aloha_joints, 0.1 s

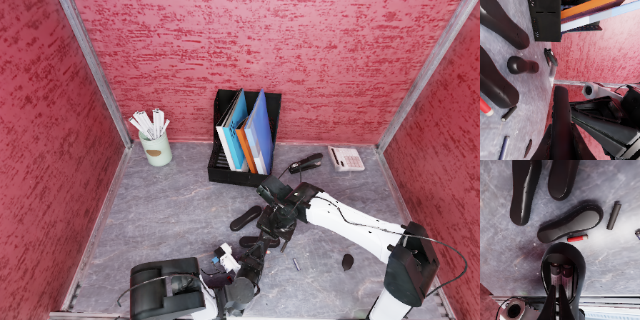R joints 46 101 83 -58 -10 75, 246 -14 135, 5 28 -96, -47 -84 -26, 3. L joints -76 101 18 74 -50 -99, 210 7 123, 90 -43 -9, 10 -1 100, 20. Camera -111 81 910, 65 -1 -76, -1 -100 1
[-1.321, 1.769, 0.318, 1.292, -0.871, -1.726, 0.21, 0.797, 1.763, 1.453, -1.019, -0.176, 1.315, 0.03]

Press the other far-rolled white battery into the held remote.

[-1.325, 1.796, 0.313, 1.279, -0.835, -1.726, 0.00, 0.792, 1.801, 1.436, -1.032, -0.190, 1.303, 0.03]
